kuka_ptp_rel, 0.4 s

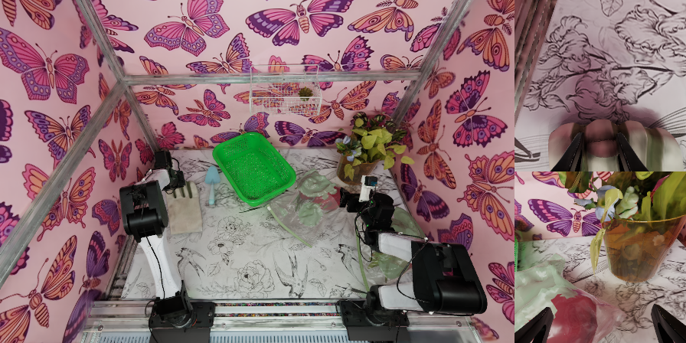R joints -3 81 23 40 -5 3, 387 -310 138, 95 4 -31, 1 -100 -8, 91. L joints 13 126 89 -23 -1 -2, 511 430 36, 49 14 -86, 28 -96 0, 30. Camera -121 50 891, 63 1 -78, -1 -100 -2

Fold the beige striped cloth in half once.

L: PTP_REL {A1 0.55, A2 -15.36, A3 -15.74, A4 10.88, A5 2.49, A6 2.67}
L: GRIP(27.1)
